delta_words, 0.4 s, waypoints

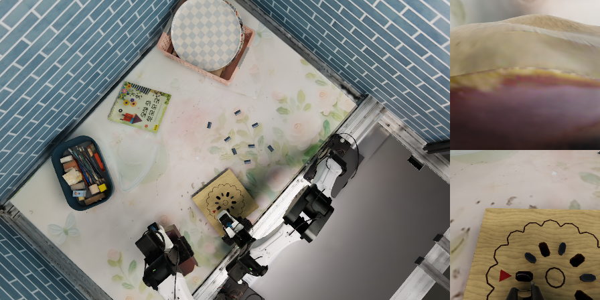R -8 1228 -108, -55 53 64, 76 1 65, 11. L -167 1182 -223, 1 100 -1, 84 0 54, 75. Camera 1283, 0 100 9, 100 0 0

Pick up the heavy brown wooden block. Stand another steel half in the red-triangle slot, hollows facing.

R left 8 down 8 away 6 cw 2 close 3 L right 0 close 41
